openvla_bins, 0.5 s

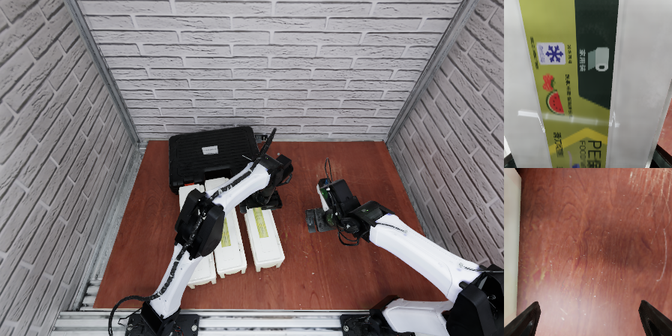R 224 156 840, -11 15 98, 98 -15 13, 97. L 18 142 910, -14 57 81, 97 -9 22, 88. Camera 885, 1 -62 -78

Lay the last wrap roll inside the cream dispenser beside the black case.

128 128 128 128 128 128 255 127 133 133 130 141 118 199
